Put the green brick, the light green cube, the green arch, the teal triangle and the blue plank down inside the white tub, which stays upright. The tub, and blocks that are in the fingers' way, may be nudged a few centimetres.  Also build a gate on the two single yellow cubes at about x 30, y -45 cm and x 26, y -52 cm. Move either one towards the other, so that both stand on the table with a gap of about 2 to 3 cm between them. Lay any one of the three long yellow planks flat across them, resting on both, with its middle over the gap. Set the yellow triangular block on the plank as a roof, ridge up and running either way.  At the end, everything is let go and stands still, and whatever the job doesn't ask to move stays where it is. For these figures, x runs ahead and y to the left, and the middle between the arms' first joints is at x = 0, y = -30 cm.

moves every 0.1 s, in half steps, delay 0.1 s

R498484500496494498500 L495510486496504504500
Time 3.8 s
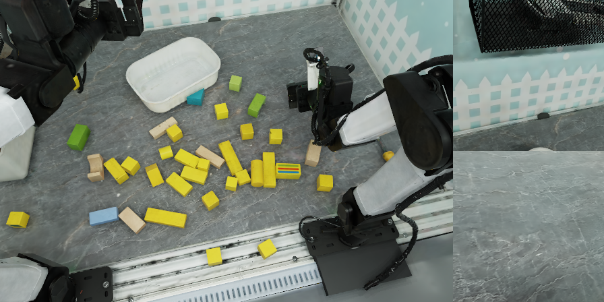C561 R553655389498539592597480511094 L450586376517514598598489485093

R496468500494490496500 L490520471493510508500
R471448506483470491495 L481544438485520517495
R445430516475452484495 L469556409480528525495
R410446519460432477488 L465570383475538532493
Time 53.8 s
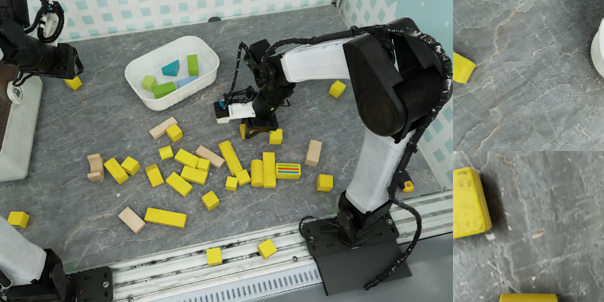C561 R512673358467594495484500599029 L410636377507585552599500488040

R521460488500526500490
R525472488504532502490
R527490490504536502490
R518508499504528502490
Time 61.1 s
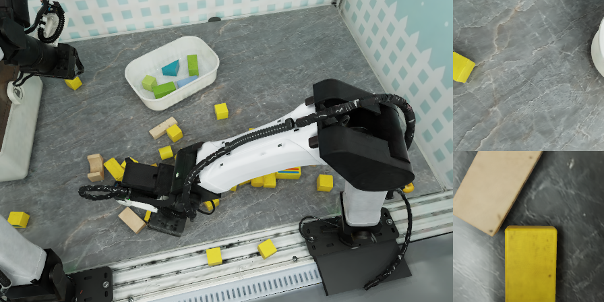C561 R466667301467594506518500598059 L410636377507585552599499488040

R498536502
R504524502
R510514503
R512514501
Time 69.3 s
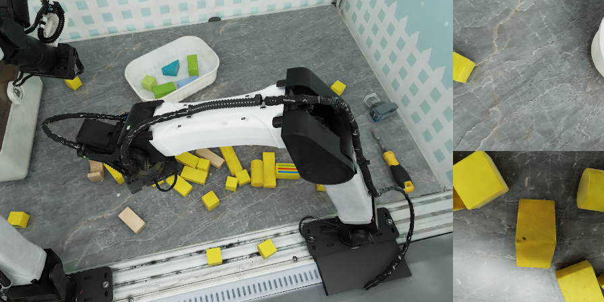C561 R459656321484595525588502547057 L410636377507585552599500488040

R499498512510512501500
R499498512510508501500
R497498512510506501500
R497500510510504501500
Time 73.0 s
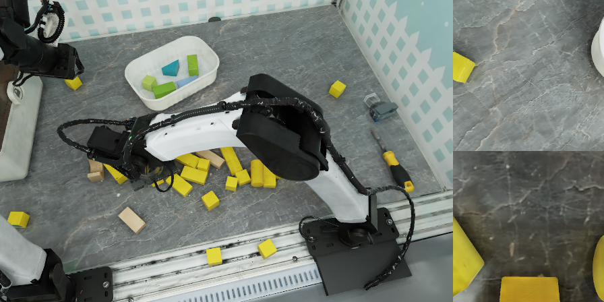C561 R455673329485594530589500545057 L410636377507585552599500488040

R500498500500500500460
R500498500500500500461
R500498500500500500473
R500498500500500500473
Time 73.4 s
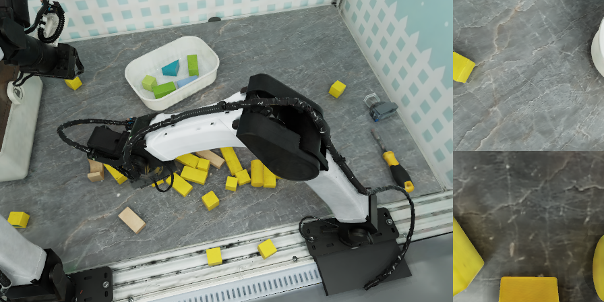C561 R455673329485594530589500545028 L410636377507585552599500488040

R500498500500500500473
R500478500500498500490
R500458500
R506412502500490500490
R508366505502484502490
R544354521502468506490
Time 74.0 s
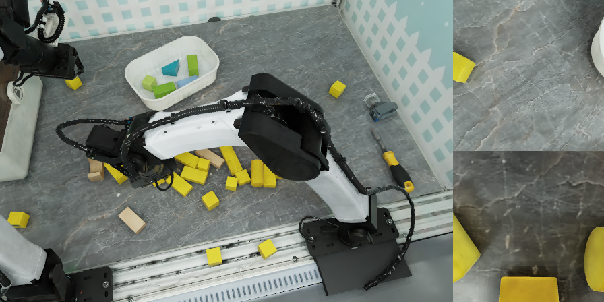C561 R456670329487595529588498547028 L410636377507585552599500488040

R582364534502454506490
R631418548502440502490
R652468552502430496490
R653498550502420496490
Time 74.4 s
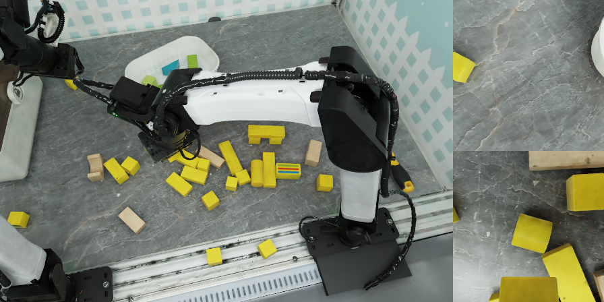C561 R471651336479594526578500562028 L410636377507585552599500488040

R637498549502412502490
R625490550503408508490
R623486548505406510490
R619488541505404510490
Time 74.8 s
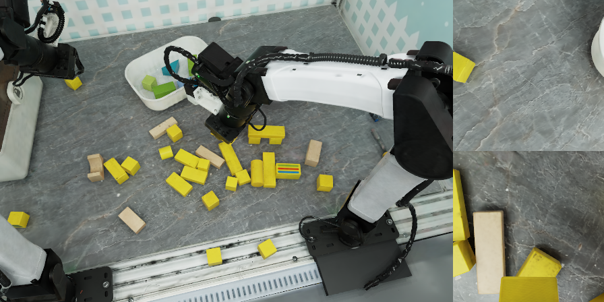C561 R499652347476596517555499583028 L410636377507585552599500488040

R620492535503404508490
R591510517502414506490
R562528499500426506490
R521540484498442506490
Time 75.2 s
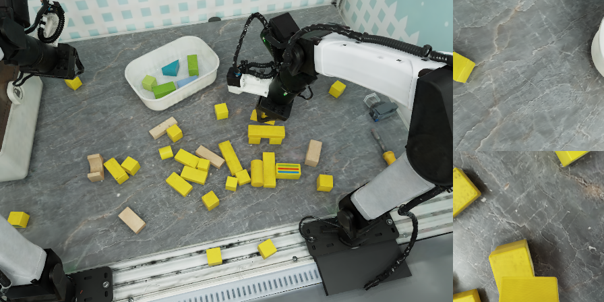C561 R521652357470595510525498597028 L410636377507585552599500488040

R498550478496458506490
R489544483496474506490
R487536491497486508490
R486520497499492508490
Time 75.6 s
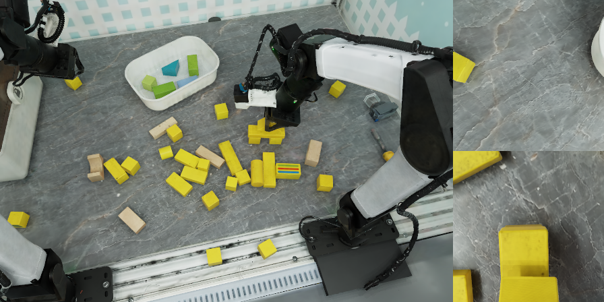C561 R524659355470595503507499600028 L410636377507585552599500488040

R488510497499494508490
R488504495497496508490
R488504493495496508490
R491504489496498506490
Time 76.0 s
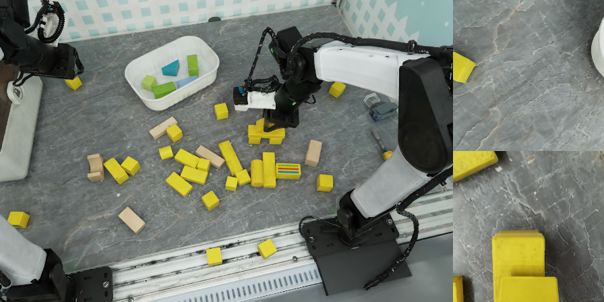C561 R523660356469595504505497600028 L410636377507585552599500488040

R491504489496498506490
R493504489496498506490
R494502494
R496500496
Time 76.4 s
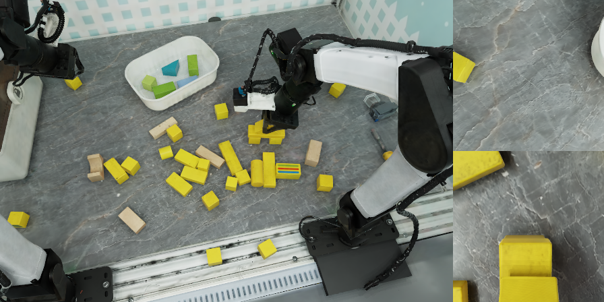C561 R522661355467594502504499600028 L410636377507585552599500488040

hold
hold
hold
hold
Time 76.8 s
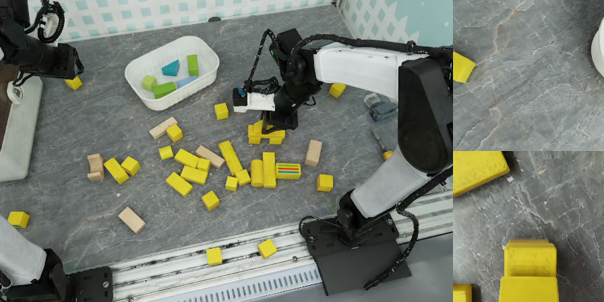C561 R522661354465594502504500600028 L410636377507585552599500488040

R502502502500500498530
R502502502500500498530
R502500502500500498526
hold
hold
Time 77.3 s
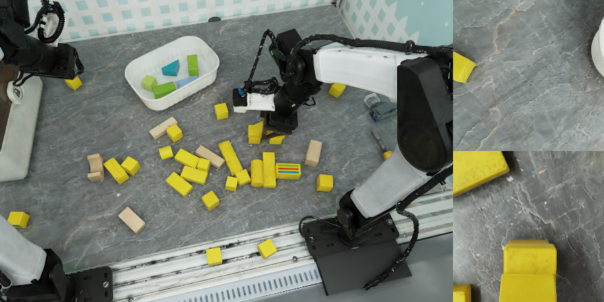C561 R522661354466594501504500600057 L410636377507585552599500488040

hold
R500482502
R500468502
R504430502502500502500
R508398503
R530384498503500518500
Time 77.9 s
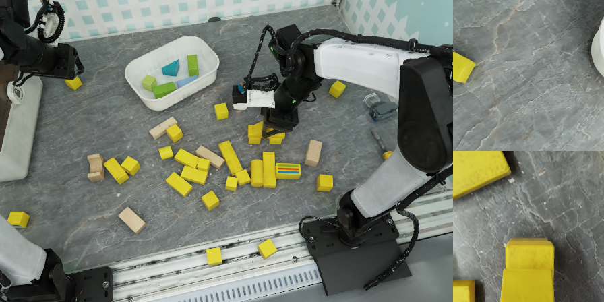C561 R522657355466594501503500600057 L410636377507585552599500488040

R555386490502500532500
R562418481497498534500
R542440473496494532500
R510460475498488524500
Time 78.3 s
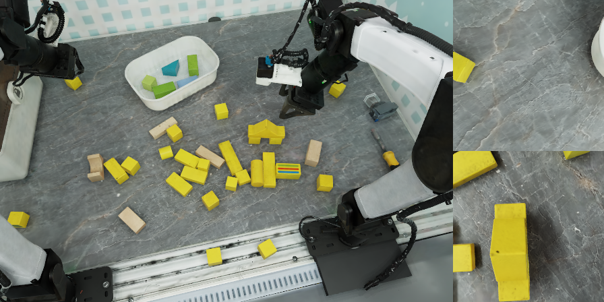C561 R531643357455589505509498600057 L410636377507585552599500488040

R494470479501488518500
R489474487503492512500
R491478491503496508500
R492480493502498506500
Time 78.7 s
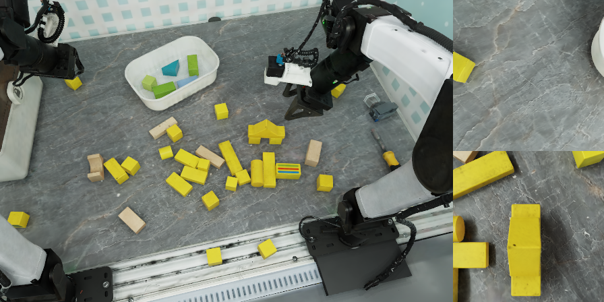C561 R532641355450586502504500600057 L410636377507585552599500488040

R492480495502498506500
R494482498
R496486500
R498494500
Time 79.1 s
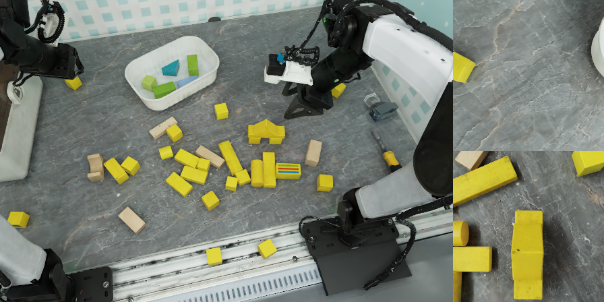C561 R531639354448585502503500600057 L410636377507585552599500488040

hold
hold
hold
hold
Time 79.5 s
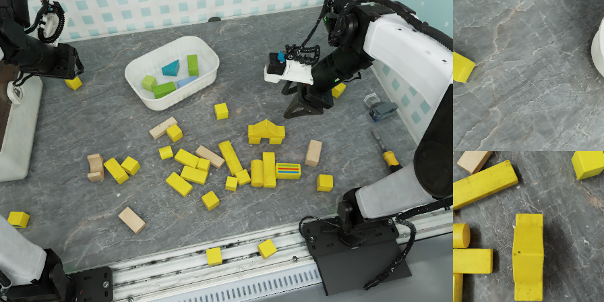C561 R531638354447585502503500600057 L410636377507585552599500488040

hold
hold
hold
hold
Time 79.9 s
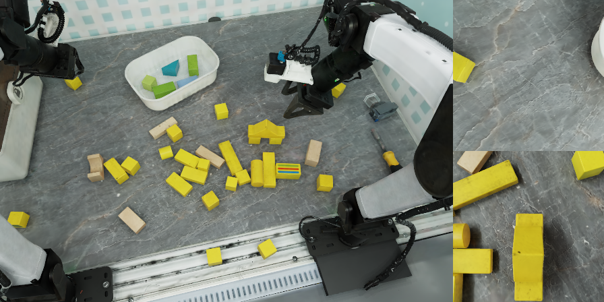C561 R531638354447585502503500600057 L410636377507585552599500488040

hold
hold
hold
hold
